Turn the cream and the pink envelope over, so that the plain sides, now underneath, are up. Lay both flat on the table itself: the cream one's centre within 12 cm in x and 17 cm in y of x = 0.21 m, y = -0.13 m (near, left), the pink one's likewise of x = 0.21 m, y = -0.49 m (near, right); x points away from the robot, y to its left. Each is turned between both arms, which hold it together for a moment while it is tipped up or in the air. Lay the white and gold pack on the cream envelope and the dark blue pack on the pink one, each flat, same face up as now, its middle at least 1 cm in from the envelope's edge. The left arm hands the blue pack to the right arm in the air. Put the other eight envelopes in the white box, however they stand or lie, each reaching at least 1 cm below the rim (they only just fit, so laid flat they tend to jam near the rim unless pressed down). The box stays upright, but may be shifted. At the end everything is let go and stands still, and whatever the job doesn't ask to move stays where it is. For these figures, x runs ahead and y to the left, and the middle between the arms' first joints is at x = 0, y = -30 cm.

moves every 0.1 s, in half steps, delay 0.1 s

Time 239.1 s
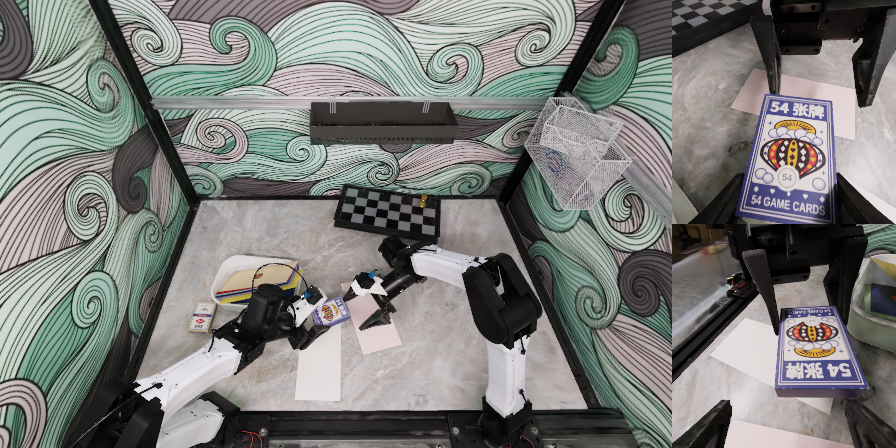C549 R509698346419542459459509591086 L491698344570557543553499415064

R451484505517502514500 L508494494500506497490
R462474502517498514465 L515486493503510494490
R466470500519496515465 L518484493504512493490
R469466495516492515481 L517482497507510493490
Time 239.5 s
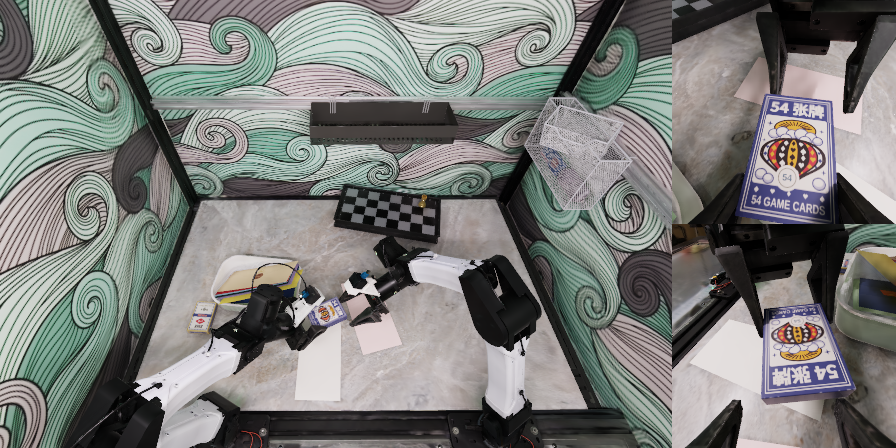C549 R507700348418544464463507593052 L491700343569560541553496415064

R472464486513490515500 L513482504508506494490
R470464485513490515500 L513482504508506494490
R472464486513490515500 L513482504508504494490
R472464486513490515500 L513482504508504494490
R472464486513490515500 L513482504508506494490
R472464486513490515500 L513482504508504494523
R472464486513490515500 L513482504508504494523
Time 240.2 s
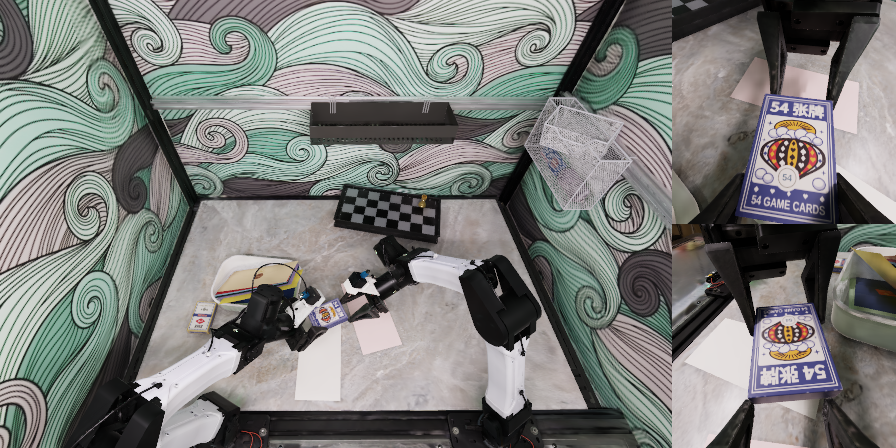C549 R506700348418544464463507593052 L491699343570559541553496415066

R476466488512492514500 L507490504506502497516
R497478511509502508500 L483524497494494509500
R512494522504506501500 L474542492487492513500
R513508518500506497500 L474542492486492514500
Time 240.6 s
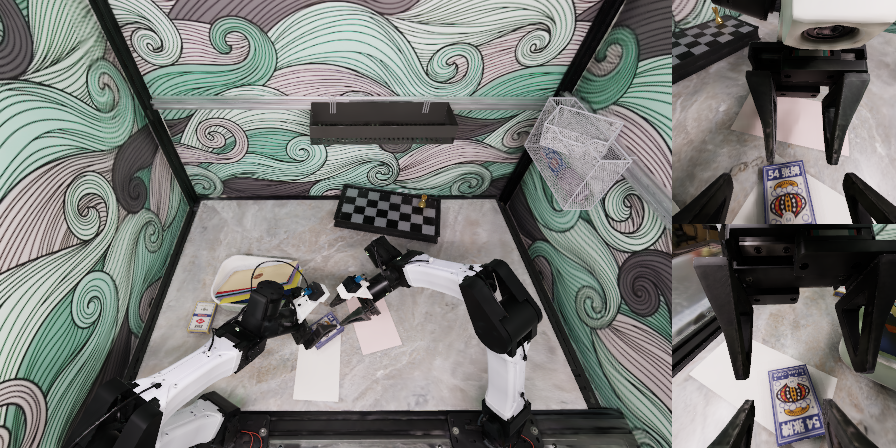C549 R501695344417539460456499590051 L496692344576549542548501412085

R510512510499504496500 L453530477482484516500
R504512501497502494500 L430512466478478517500
R503512500 L416492457478472517500
R503512500 L436502466479478513500
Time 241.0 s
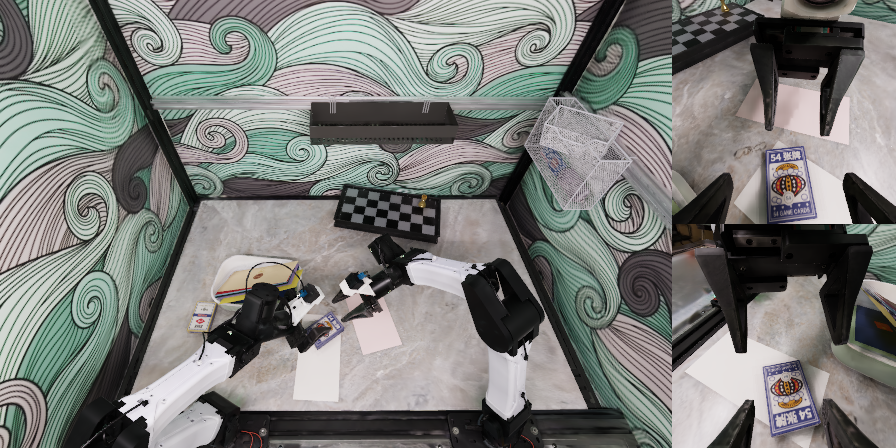C549 R502694346416539462458498591051 L490691342572553545552501415085

R520520508499508496500 L432520467475478514500
R536528515499516496500 L422532469471476516500
R551536519499524496500 L406532465471472516500
R537518519503518497500 L433518468479482510500
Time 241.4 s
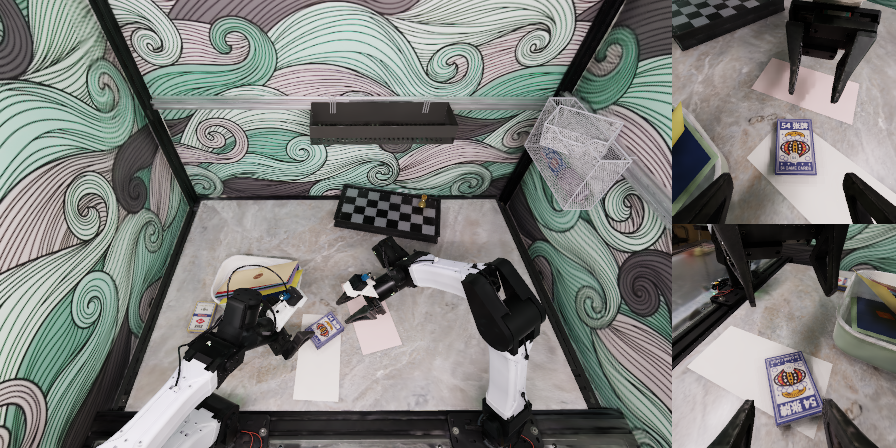C549 R506698346415539464462502592051 L479691338563560549563498422085

R530506526508518500500 L435520470479484510500
R532504531510520501500 L430524471476486510500
R544516529507524501500 L418526473476482510500
R534512525506520500500 L443518473480490506500
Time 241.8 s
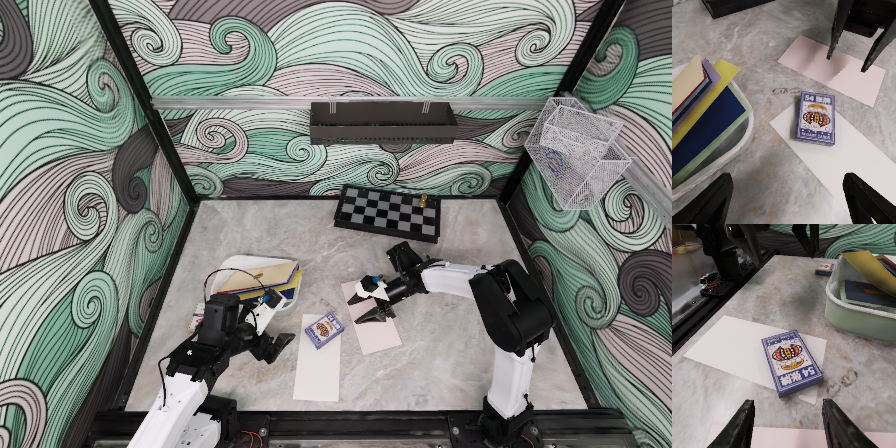C549 R514702348412540473473504596051 L464693336551568554575496434085

R532510528508520500500 L450518474482494504500
R533510529508520500500 L443516481482492504500
R544516529508524500500 L426516490483486506500
R534510528508520500500 L450514488485494504500
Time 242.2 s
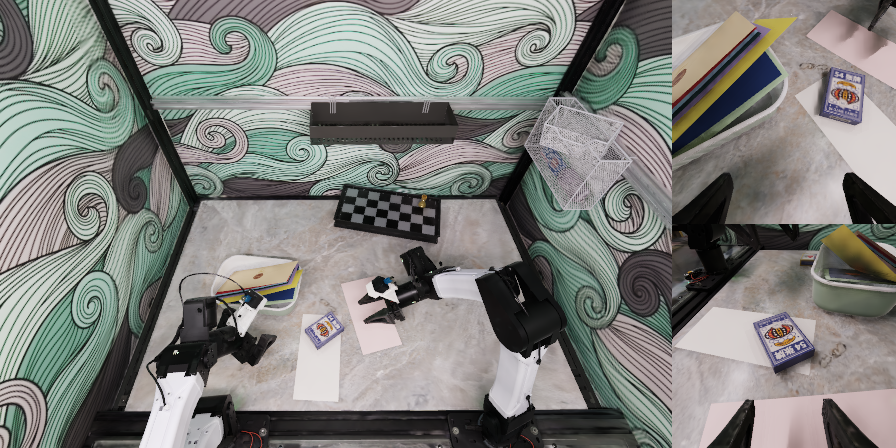C549 R520706351410540482483504598051 L452696336541573554582496443085

R533512526508520500500 L456516491486496503500
R534510531510520498500 L449514495486494503500
R544516532508524497500 L429516504483486503500
R534510528507520498500 L451512502487490502500
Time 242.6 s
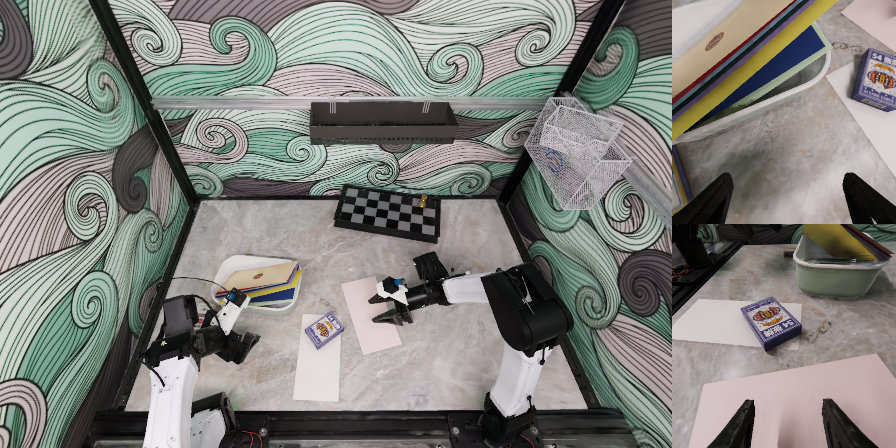C549 R527709354409540492493504600051 L441699336534578552587495451085

R520516522508512500500 L452510506489492503500
R510522518508504500500 L444512512487488504500
R510534515507502498500 L423512522485480507500
R510536510 L441510518487486507500
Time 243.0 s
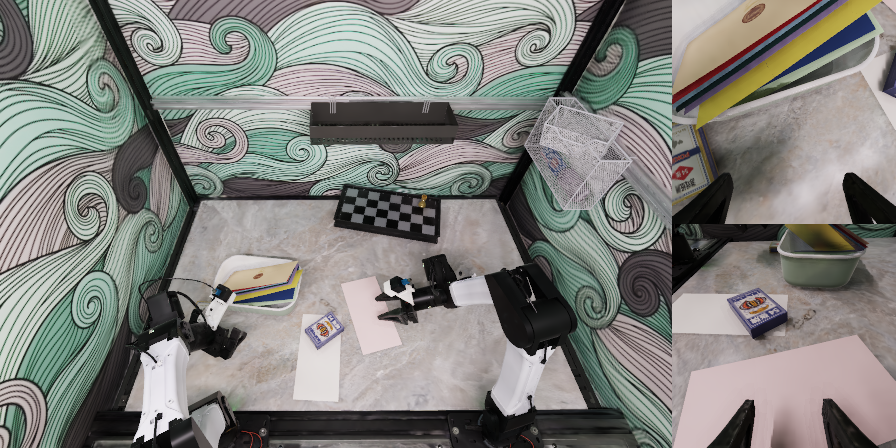C549 R530711356408540497497503600051 L434701338530582549590494456085

R506530506 L441512521487484507500
R500522506506500500500 L434510525489482509500
R500524506506500500500 L418512535486476509500
R500524503 L438512523487480507500
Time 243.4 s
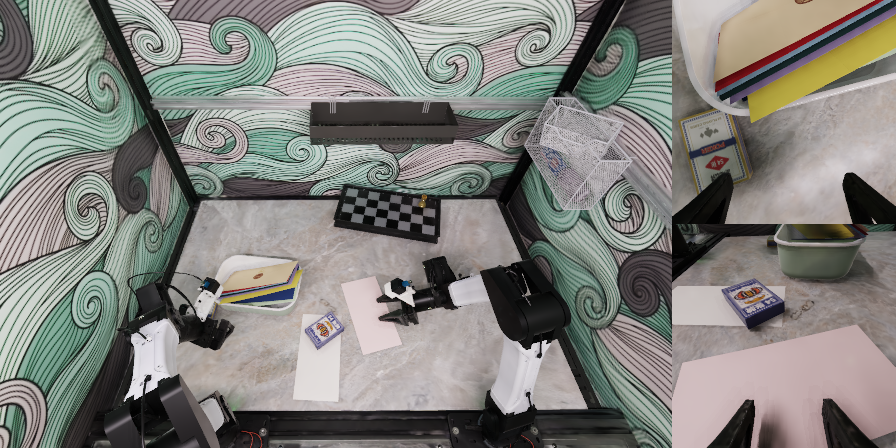C549 R530714357409540497498502600051 L424703342523586546593494464085

R501520501 L440510528487480507500
R503514500 L437510533485476507500
R501512499 L423514542482472507500
R501514499 L441514529486476506500
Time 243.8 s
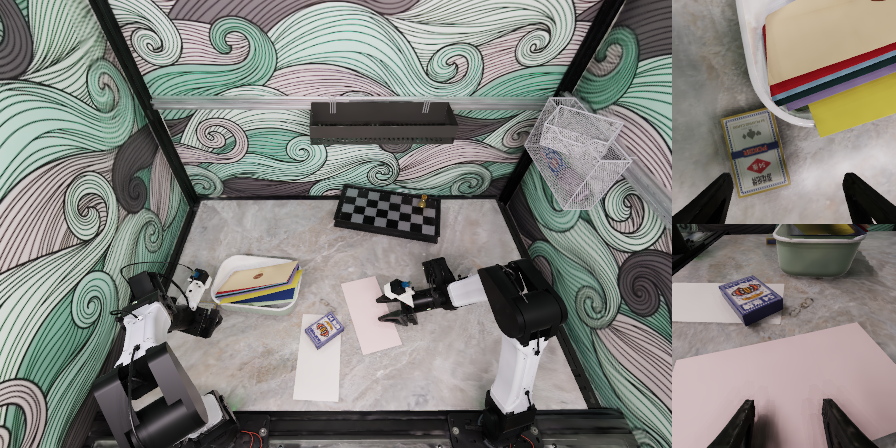C549 R530715357409540497498502600051 L413705350514589543596498473085

R501514499501500499534 L465510510490482502500
R501512499501500499534 L486506495493488499500
R500508500501500499518 L491504492493492499500
R501504501 L494504492494494497500
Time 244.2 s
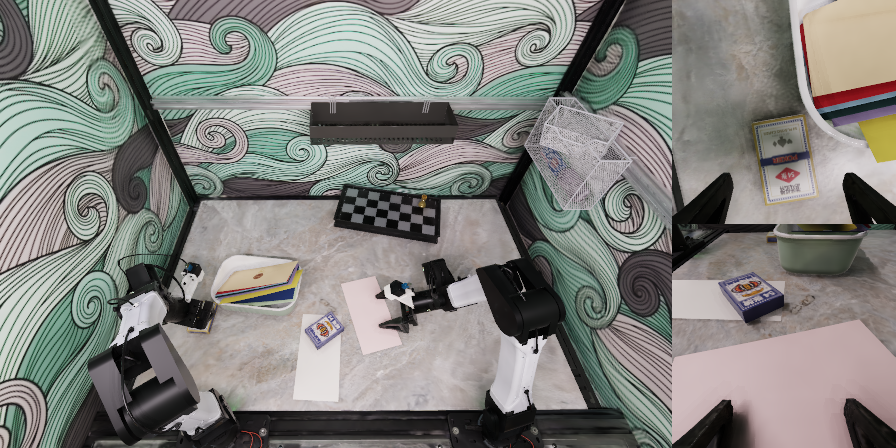C549 R530717357409540497498501600084 L409706352510590542597500477085

L496504493494494497500
L497504494494494497500
R506472500 L500504494494496497500
R510442501 L503504494496498496500
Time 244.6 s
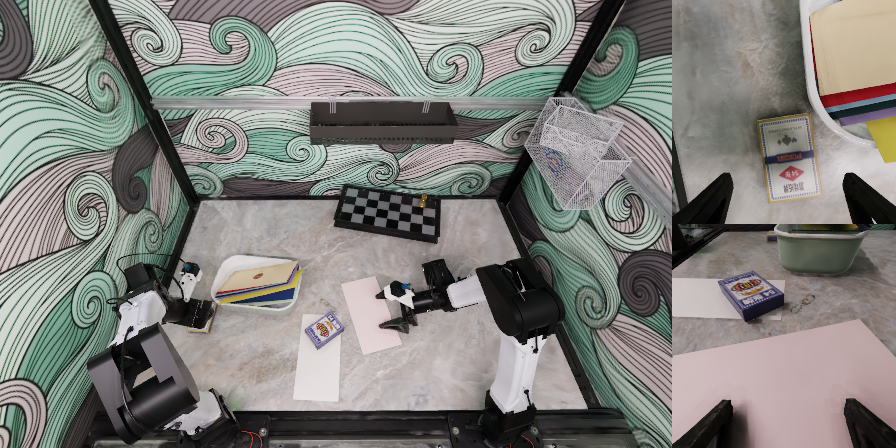C549 R531717357409541497498501600084 L408706352509591541598500480085

R513424501 L504504496
R531412505 L503502497
R547420504
R555436495
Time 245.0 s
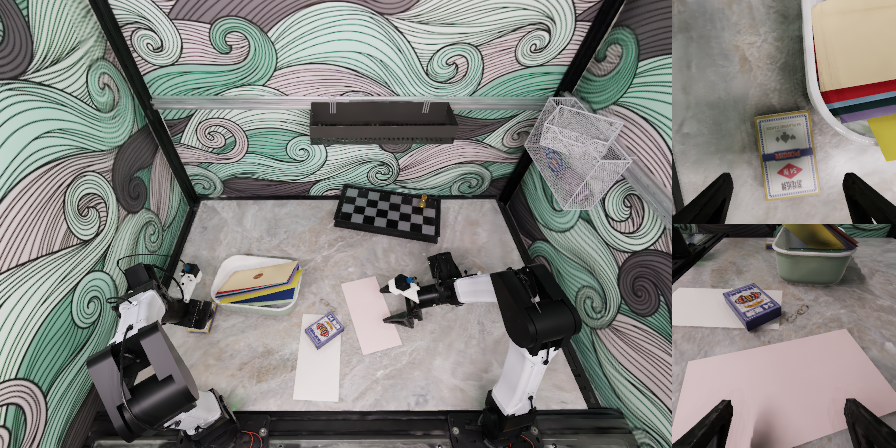C549 R535708359409542500500499600084 L408707351510591539598498481085

R537452485494496503500
R525454477494494506500
R521452478496494507500
R522446486499494507500
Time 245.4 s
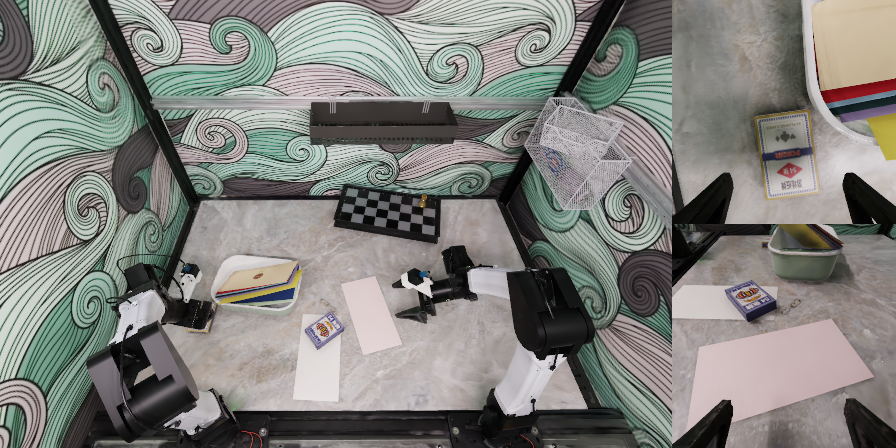C549 R542705358410544500500501600084 L408706351510591539598498481085

R521444493502496507500
R515448490500494508500
R510452487500496508500
R508454489500496508500
